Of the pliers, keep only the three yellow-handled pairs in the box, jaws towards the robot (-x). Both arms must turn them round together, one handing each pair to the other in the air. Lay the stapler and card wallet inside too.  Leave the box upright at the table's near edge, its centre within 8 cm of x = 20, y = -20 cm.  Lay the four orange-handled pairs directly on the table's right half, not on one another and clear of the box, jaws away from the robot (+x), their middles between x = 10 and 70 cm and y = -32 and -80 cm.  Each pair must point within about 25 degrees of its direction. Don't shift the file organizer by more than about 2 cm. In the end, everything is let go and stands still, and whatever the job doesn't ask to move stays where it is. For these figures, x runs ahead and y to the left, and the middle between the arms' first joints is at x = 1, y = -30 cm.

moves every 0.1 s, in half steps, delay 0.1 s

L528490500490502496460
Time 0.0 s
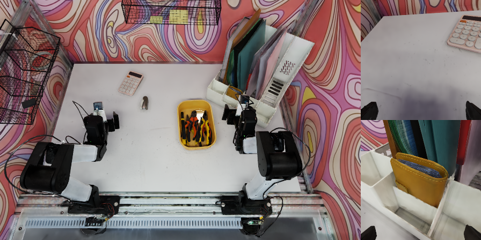C561 R562710389501534594600505497091 L407712380480538590598514516091

L554480500483502491460
L603458502469504486460
L630444504458500480474
L647460493442498478484
L644488476428496478500
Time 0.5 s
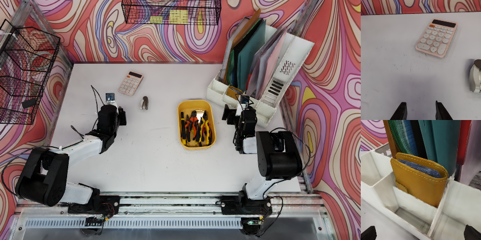C561 R562710389501534594600505497091 L428702384492549587600506506028

L639524461418494482500
L636544456412494485500
L643548454412496485500
L647540453415498482500
L649536452420500481500
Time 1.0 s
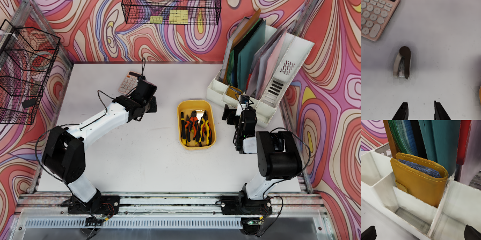C561 R562710389501534594600505497091 L460699386504577564600494502026

L647534450420502481500
L618532449429500485500
L592528448438500488500
L539524445453498498500
L507516453469498503500
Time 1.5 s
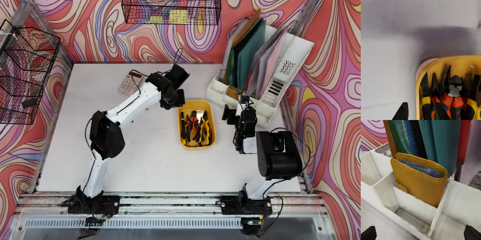C561 R562710389501534594600505497091 L493703385520594528598478504026

L489512460479498507500
L490508473486498506500
L493504482491500503500
L496502487494500503500
L497502491
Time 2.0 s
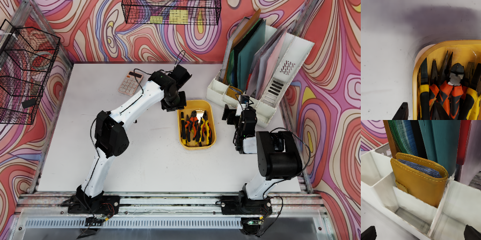C561 R562710389501534594600505497091 L493704381519596519598479507026

L497502494
hold
hold
hold
hold
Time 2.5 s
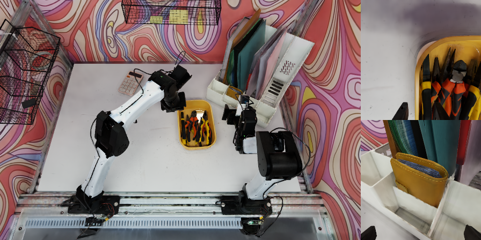C561 R562710389501534594600505497091 L493704380518597517598480507026

hold
L501520504
L504538507
L503538506
L503544506500502500500
L504540507
L506542506
L504534504
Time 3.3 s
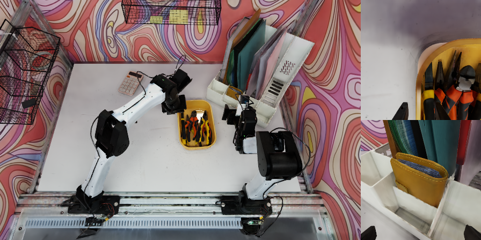C561 R562710389501534594600505497091 L493710380518597517598481507026

L506530506
L504530504
L504530501
L503532500
L501532499
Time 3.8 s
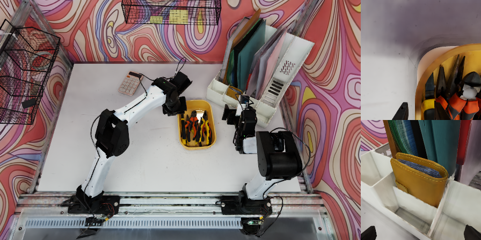C561 R562710389501534594600505497091 L494714381519597518598480507026

L501528499
L501522499
L501518499
L499516499
L497516497
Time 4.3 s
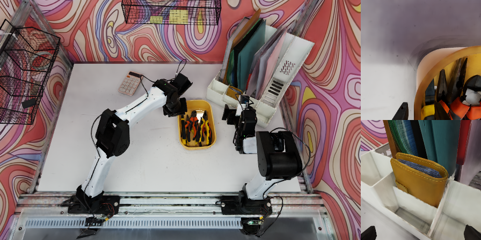C561 R562710389501534594600505497091 L494716381519597518598480507026

L497516497
L497516497
L497512497
L499508499
hold
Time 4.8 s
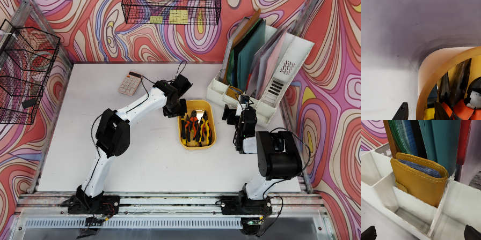C561 R562710389501534594600505497091 L494718381518597517598480507026

hold
hold
hold
hold
L500500500501502501473
L500500500501502501473
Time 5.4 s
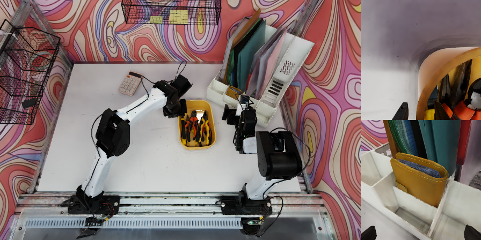C561 R562710389501534594600505497091 L494718381518597517598480507017

L500500500501502501492
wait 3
L490484493
L480468486
L458470471500504500496
L438470457
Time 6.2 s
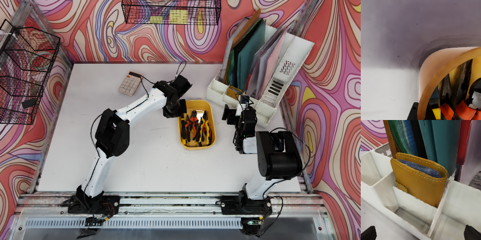C561 R562710389501534594600505497091 L494718381518597518598480506004

L421470446499506501496
L417470441497508503496
L413470446497508503496
L413470448497508503496
L413470448499506501496
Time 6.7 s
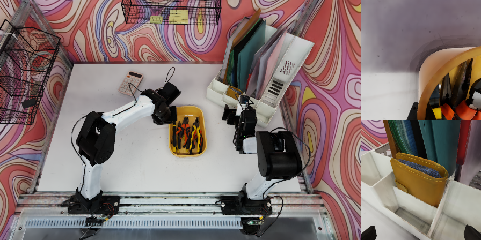C561 R562710389501534594600505497091 L483718372519596519598480504005

L414470447499506501496
L416470446499506501496
L417470444499508501496
L418470446499508499496
L421470446499508499496
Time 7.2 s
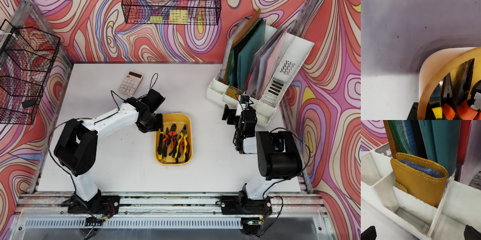C561 R562710389501534594600505497091 L469718363519597518598481502005

L442468461499506499496
L451470464500506497496
L458470469501506496496
L455472466501504496496
L463472471500506497496
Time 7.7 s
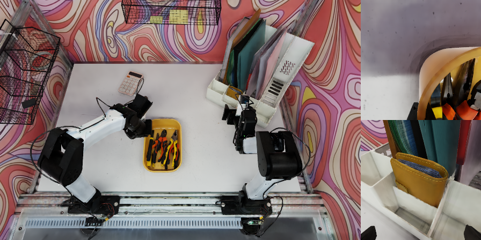C561 R562710389501534594600505497091 L458718356518597517598481500004

L470476476
L478480480
L476484479
L476486479
L475490480
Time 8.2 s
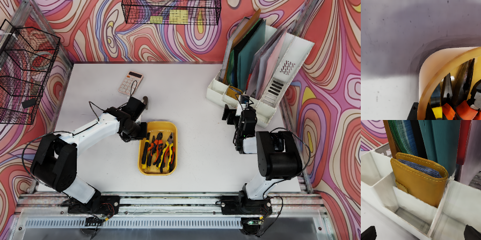C561 R562710389501534594600505497091 L454718353519597517598481499004

L475492480
L473494479
L478494480
L479494481
L480494483497504503496
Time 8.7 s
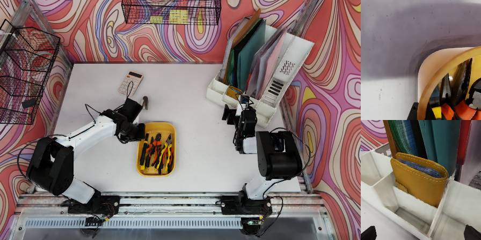C561 R562710389501534594600505497091 L453718352522596518598478498004

L480494483497504503496
L482494481497504503496
L480494483497504503496
L483494483496504504496
L486494486496504504496
L487494487
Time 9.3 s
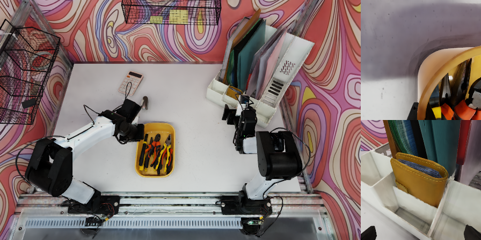C561 R562710389501534594600505497091 L452718352522596518597478497004

L490494487
L492494489
L496494493
L500494497
L503494500
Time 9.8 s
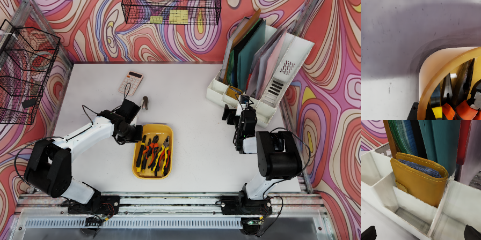C561 R562710389501534594600505497091 L449718350519597516598481496004

L506494503
L506494503
L507494504
R480488486492502500460 L501476504501500499520
R461476471484502498460 L494460506501502501520
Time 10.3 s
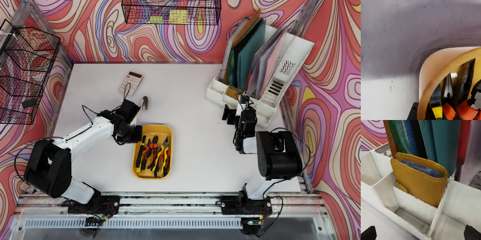C561 R562711389502535594600504497082 L449718349519597515598482496006

R424454446472506500460 L491432523511512497515
R402442426460512500480 L494418548524518490500
R389452413445518498490 L494432579544540482500
R393474403431524495500 L498448600560560475500
R402506395419530490500 L499456616577574475500
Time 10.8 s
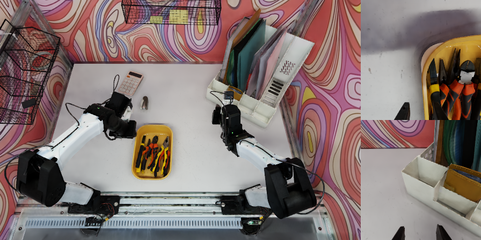C561 R541697381496544590600506501033 L446706350522596517597480488023

R407524383415534485500 L502458624588582478500
R409536385412534482500 L499448622599584487500
R409540385415534480500 L493432622609584494500
R407534389417534478500 L488422613615578499500
R403528390418532480500 L485418605615572502500
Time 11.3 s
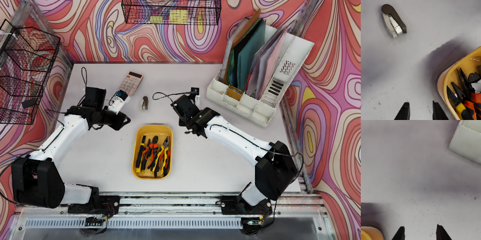C561 R506693366502581559600503492033 L439698367547578541577486438023

R400524390422528487500 L491426588600560505500
R402520389427526491500 L495436575586550505500
R426516396439520498500 L505452557562536503500
R445512411453516504500 L508472542542524500500
R488510431466512500500 L510486535530514499500
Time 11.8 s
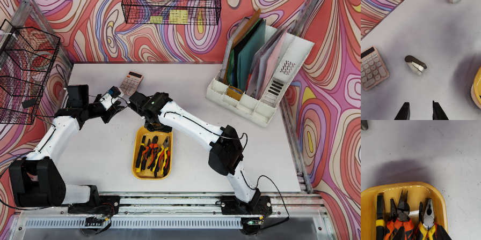C561 R478697354504597524598501482033 L436688376560558555555519419023

R505504456479510496500 L505492534523508497500
R511506475487506493500 L504496533517504497500
R511508480490504490500 L503500531514502497500
R510508485492502491500 L500500528513502499500
R511508486493502490500 L498494524513500499500
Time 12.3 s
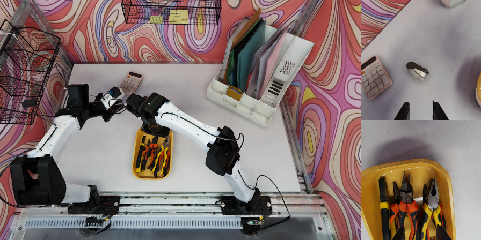C561 R476697348502599515598501478033 L437688377563555555552523418023

R510506487496502493500 L500486520513500499500
R507502490 L500484517513500499500
R504500496 L500488511508500500500
L500494506
hold
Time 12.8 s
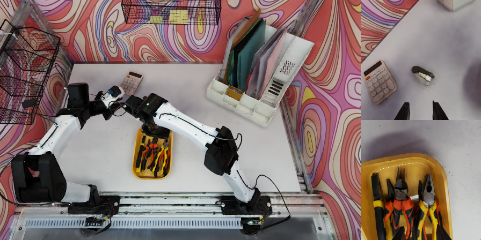C561 R477697346505599512597497477033 L437687380564551558551528419023

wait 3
R507530501494500491500
R513558502489502483500
R517582500485502479500
R518576499485502479500
R517564497490502487500
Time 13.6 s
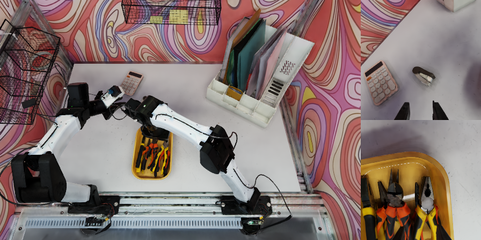C561 R478705346512599508597490477033 L437687380564551558551528419023

R514550500496502496500
R513544502
R506534506
R500520508503502506500
R497512508504502507500
